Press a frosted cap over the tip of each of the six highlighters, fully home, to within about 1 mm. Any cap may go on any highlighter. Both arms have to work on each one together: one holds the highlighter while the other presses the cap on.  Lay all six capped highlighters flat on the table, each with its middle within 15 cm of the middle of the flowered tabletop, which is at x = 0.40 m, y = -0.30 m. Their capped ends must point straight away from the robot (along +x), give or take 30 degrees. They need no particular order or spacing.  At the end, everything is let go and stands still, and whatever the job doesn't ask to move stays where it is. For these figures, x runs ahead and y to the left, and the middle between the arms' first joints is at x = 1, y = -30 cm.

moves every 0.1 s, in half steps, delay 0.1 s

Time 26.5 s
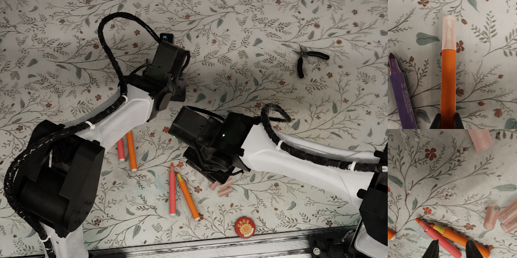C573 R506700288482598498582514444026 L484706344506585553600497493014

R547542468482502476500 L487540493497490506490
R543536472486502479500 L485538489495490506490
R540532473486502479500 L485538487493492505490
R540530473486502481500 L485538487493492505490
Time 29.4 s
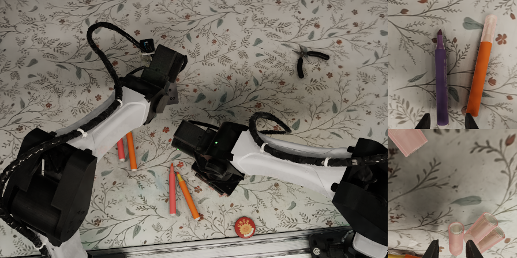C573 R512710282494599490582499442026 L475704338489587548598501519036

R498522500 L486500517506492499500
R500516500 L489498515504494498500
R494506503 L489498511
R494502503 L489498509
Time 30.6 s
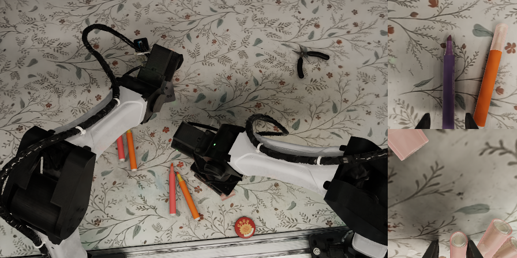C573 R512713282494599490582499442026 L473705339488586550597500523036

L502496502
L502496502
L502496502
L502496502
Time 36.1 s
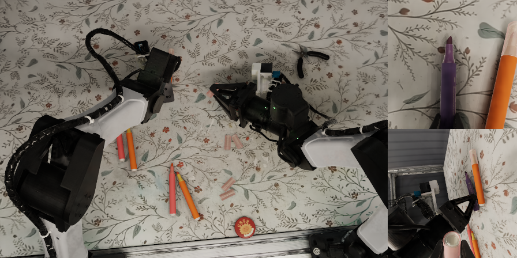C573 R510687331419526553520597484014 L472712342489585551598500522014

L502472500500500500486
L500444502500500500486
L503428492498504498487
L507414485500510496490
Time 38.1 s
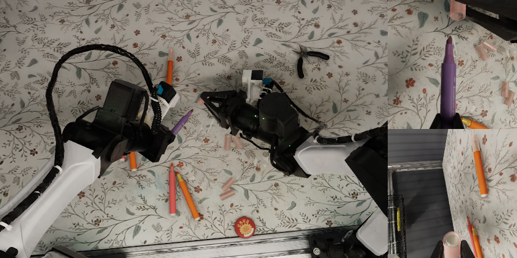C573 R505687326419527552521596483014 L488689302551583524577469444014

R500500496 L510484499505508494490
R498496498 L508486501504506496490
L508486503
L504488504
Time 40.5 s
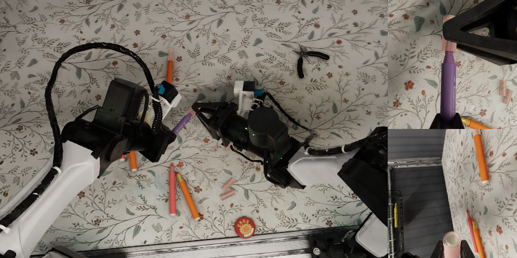C573 R500687320419527553522596484014 L488688302552582525575470441014

R433500390494450503490 L545414586546500474490
R431502373492440503490 L553392601557500469490
R428502363492434505490 L557382607563502467490
R425500353490430505490 L560370616567502464490
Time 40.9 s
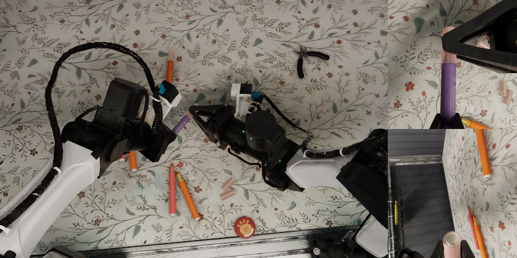C573 R499687318419526552521596484014 L488688302552582525575471441014

R424500355490430505490 L560372616567502464490
R424502355490430505490 L560372614567502466490
R424502355490430505490 L560372614567502466490
R424500355492430505490 L560372614567502466490
R424500355492430505490 L560372614567502466490
R424502355490430505490 L560372614567502464490
R426502355490430505490 L560372614567502466490
R424500355490430505490 L560372614567502466490
R443502395494450503490 L545408586548500474490
R461504436496468502490 L531444559532500483490
R481506468498486498524 L515474531515498491490
R500506502500502496524 L500500502498498500490
R502506502500502496518 L500502500
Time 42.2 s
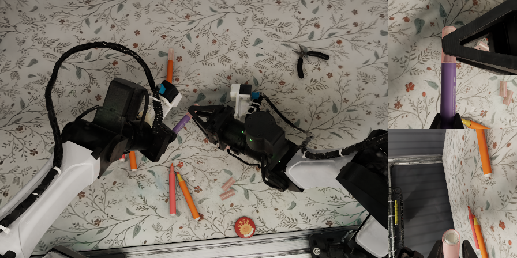C573 R498687317418526551521596484027 L489687303552581526575471440014

R514506519500510496500 L493512489492496501490
R534500505500508496500 L493514489492496501490
R553494489500506496500 L495514490492496501490
R558490481503504494500 L495512490492498501490
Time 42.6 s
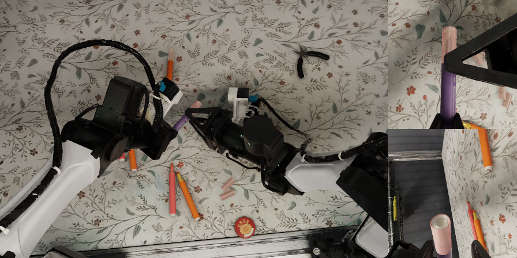C573 R499687315418527551522596484036 L489686303553581527575471440014

R550490484505502492500 L495512490494498501490
R531502487510494477500 L495512492494498501490
R523520486513490461500 L495512492494498501490
R520532482523480440500 L497518512495488506490
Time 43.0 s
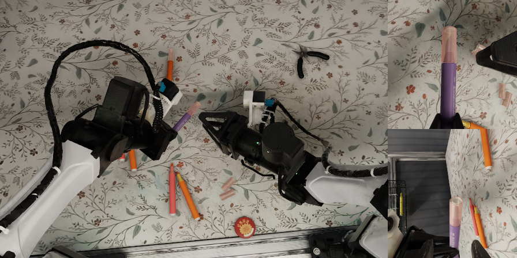C573 R505682311418526552524597489036 L489686303552581526575471441014

R520540476531472424500 L499524530499480510490
R519544472538460411500 L501540574504460518490
R519542466543450401500 L506552613510446525490
R522550456546434392495 L507554651517430530490
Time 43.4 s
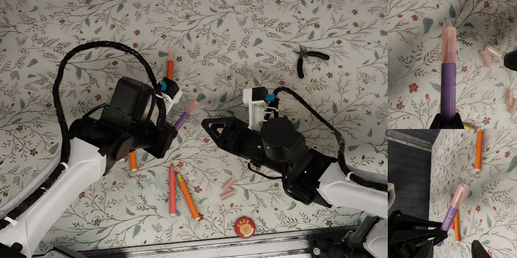C573 R507682308422541547551585510036 L489691306545585529582474449014

R531560446548424384495 L503550671523420532490
R539566443547410382500 L500542663525422530490
R546568438545400381500 L493538648526426528490
R552564436540390385500 L487536601520444522490
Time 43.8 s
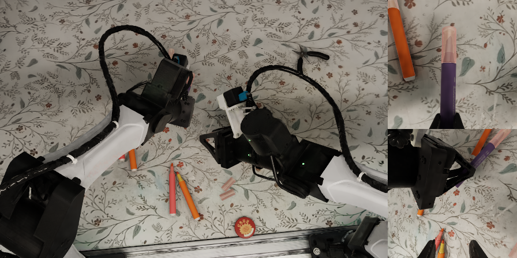C573 R507684301433565536572546552032 L492701327519588543597490477014

R554570434534382387500 L482538567517460516490
R558574433526378392500 L481540534511476511490
R562572433519376397500 L488542525509486507490
R564562437510380409495 L492540519507492507490
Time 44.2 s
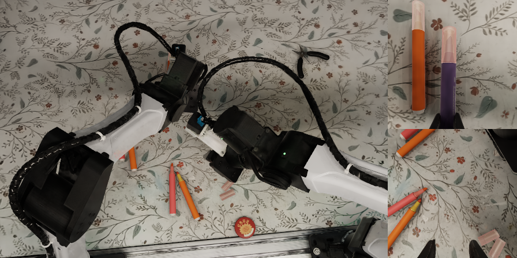C573 R508690293455586521543500590032 L491706336505587550600497494014

R562554439503382416495 L493540513505494507490
R559546445497394425500 L491536507503494506490
R559542449492402433500 L490532503501496506490
R556538457489420443500 L490528501501496506490
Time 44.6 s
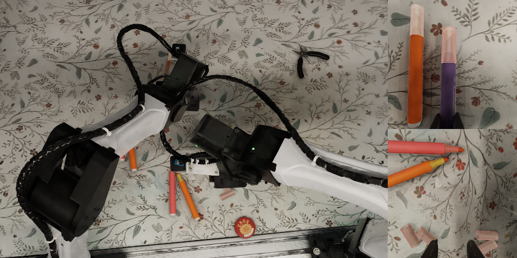C573 R511696286478597509487487598028 L492708338505585552600497496014

R553534463488434451500 L488528499501496508490
R547538472489456461500 L488528499499496508490
R542542478489472469500 L488528499499496508490
R538542483490484475500 L490524497499498506490
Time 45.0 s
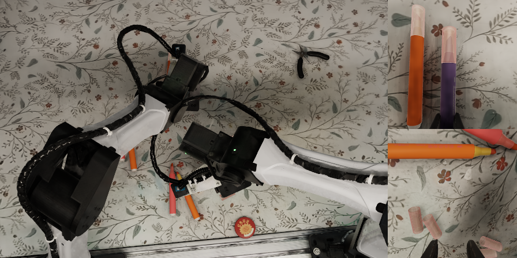C573 R514700282491599504456492590028 L492709339504585553600497496014

R535542485490492477500 L492516497
R536536483490496479500 L498504500
R536532483490498479500
R538528483490498479500
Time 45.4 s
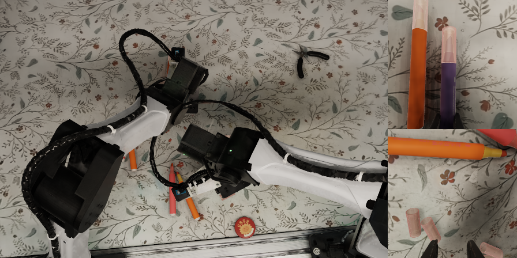C573 R514703282492600504452493588028 L490712338502585553600499497014

R536526483490498479500
R538526483490498479500
R538526481490498479500
R536522483490500481500
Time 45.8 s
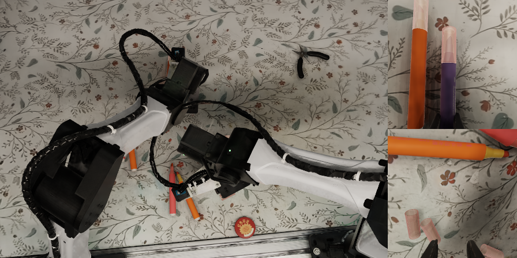C573 R514704282493600504452493587028 L490712338502585553600500497014

R531512485493500485500
R523504490495500490500
R515502493497500494500
R506500497
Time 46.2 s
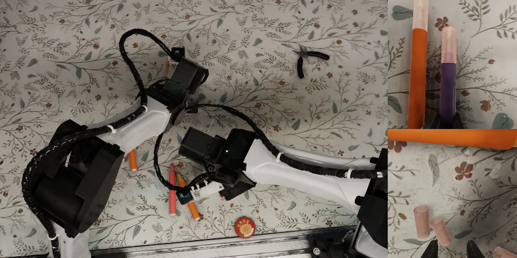C573 R518706280499600500451499587028 L490712338502585553600500497014

hold
hold
hold
hold
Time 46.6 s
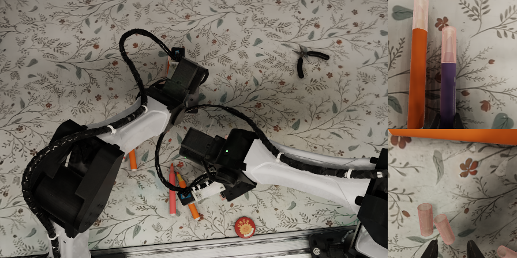C573 R519706280501600500451500587028 L490712338502585553600500497014

R498484502 L500500500500500500516
R498468502 L500500500500500500516
R502456504500488502506 L500468500500500500514
R501446508502476504506 L500436500
R509460509503458506500 L500418502
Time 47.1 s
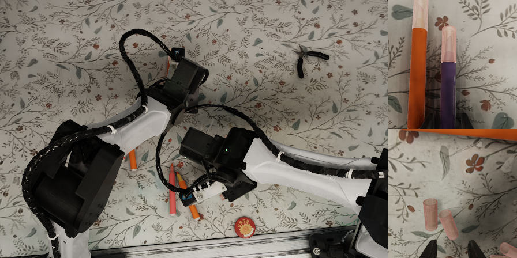C573 R520705279503600499449503586031 L490712338501586552600500497029

R515474509503444508500 L502400504
R513496511503452506500 L495406492504498496500
R511518509502466504500 L484422477504496496500
R499522510503480506500 L463442437502490498500
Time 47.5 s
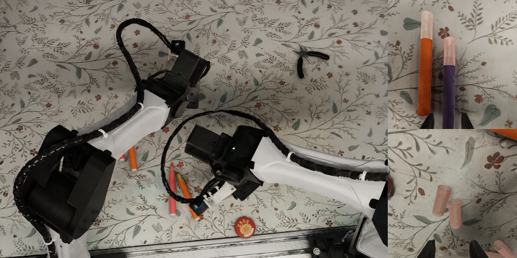C573 R523703279503600498431504572033 L490704338501586551600500497029

R493520511503490508500 L442458403502484500500
R491512511503496508500 L417472366500478500500
R491504511503498506500 L408472357502474498500
R491502509 L406476357504470498500
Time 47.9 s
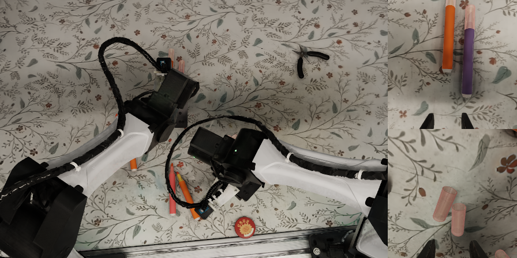C573 R523706279502600499426502568033 L482700322498587550600501503029

R493500507 L408484361506468499500
R495500508 L418498380504472500500
R495500508 L425510397502474500500
R495500506 L445520439500480502500
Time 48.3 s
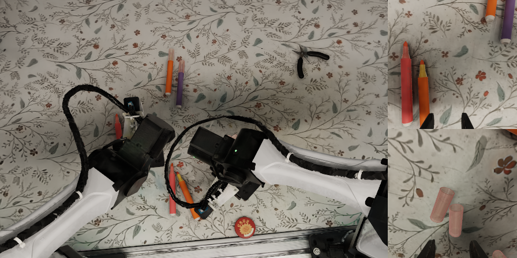C573 R523706280501600499426501567033 L470698300494586551599499514029

R497500506 L462528471500486502500
L477528492500490502500
L484524503502492502500
L488516505502494502500
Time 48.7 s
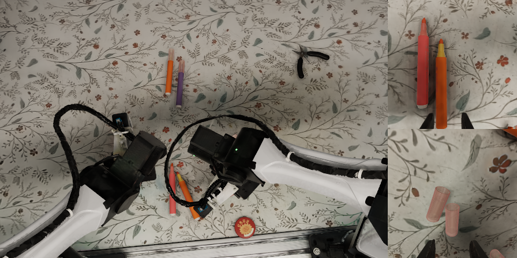C573 R522706280500600500426500567033 L466702294491586550598500519029

L488506505504494502500
L486502501504494502500
L484502499502494502500
L484502497
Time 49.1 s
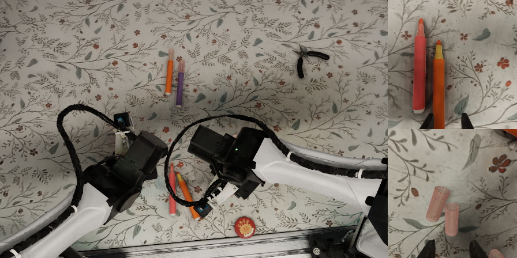C573 R522706280500600500426500567033 L466703295491586551598499519029

L484502497
L486502497
L490500497
L494498499
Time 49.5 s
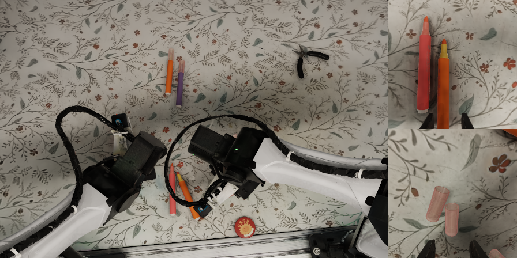C573 R522706280500600500426500567033 L465704295489586550598500521029

L498496500
L498496500
hold
hold
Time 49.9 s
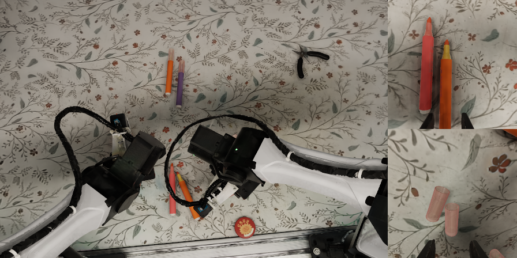C573 R522706280500600500426500567033 L464704295489585551598500521029

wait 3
R502512500500504500500 L500508500
R502522502500508500500 L502516500
R502532502500508500500 L502524504
R500536504500508500500 L503528510
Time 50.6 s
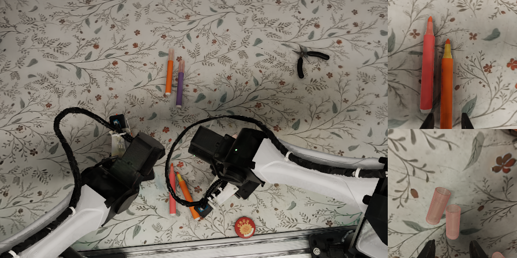C573 R523708280501600500427501568033 L464704295489585551598500522029

R496530504502506502500 L503526512
R494522503502506504500 L505522514
R494512503502506504500 L507518515
R494506503502504504500 L507518513
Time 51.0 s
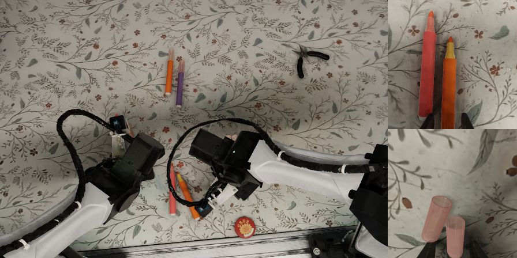C573 R524712280502600499428502569033 L463708295488586550597500523029

R494502501 L507518511
L507516509
L507516509500506500500
L507516507500506500500
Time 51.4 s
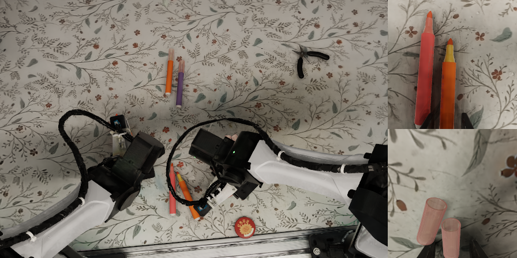C573 R523713281500600500428500569033 L463710297488585551597500524029

L506514505498506500500
L508510505498506500500
L508508505
L508508503498506500500
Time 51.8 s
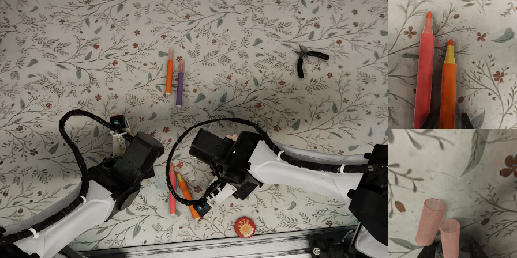C573 R523713281500600500429500570033 L463710297488585551597500524029

L508508503498506500500
L508506503
L508504501
L506502501
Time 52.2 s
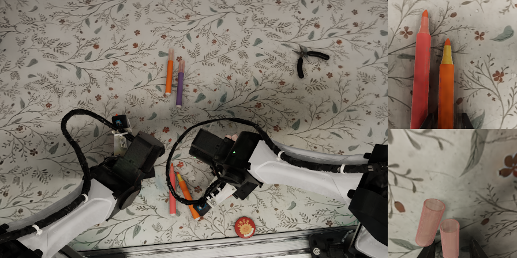C573 R523713281500600500429500570033 L463711297488585551598501522029

hold
hold
hold
hold
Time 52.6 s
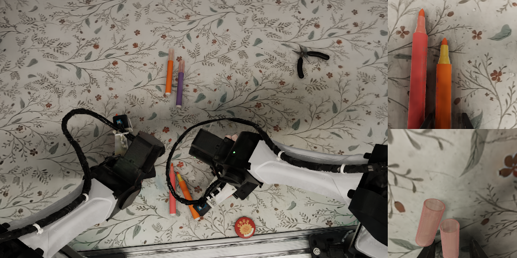C573 R523713281500600500429500570033 L464712297489585551598500521029

R500500498500500500477 L498498500500500500480
R502500498500500500477 L496498500500500500480
R502500498500500500488 L494498499500500500489
L492498499500500500495
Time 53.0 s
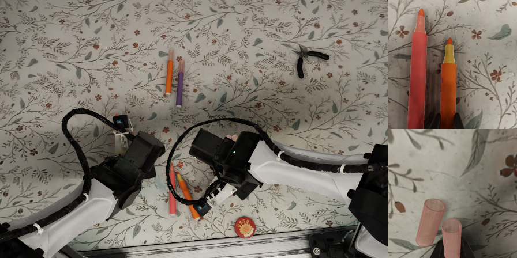C573 R523713281500600500429500570014 L464712297489585551598500521014

R502474498500500500487 L492472497500500500486
R502450498500500500487 L494446497500498500486
R502434502502500502488 L500432498500504498487
R493422511505500508490 L510424505503508494490
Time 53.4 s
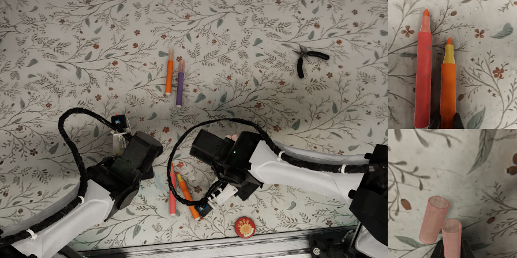C573 R524712280502600499429502570014 L463709297489586550598501520014

R483426539513500529490 L530432505499532488490
R479436560522500544490 L548442502494554481490
R471442596537498563490 L576440505492580473490
R458446617549494579490 L598432509493598467490
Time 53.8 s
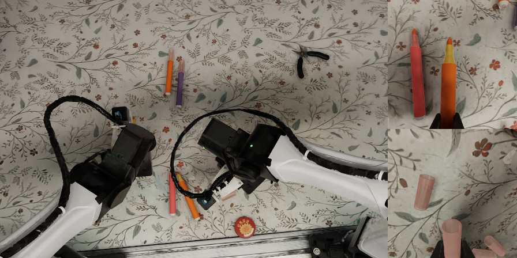C573 R524703285490599505431489572014 L467700298502587550600494506014

R437440641566490590490 L610428508493606463490
R422426658582488600490 L614428504495608461490
R411410667596488599490 L600446501495592467490
R407392672606490598490 L585458497494576471490
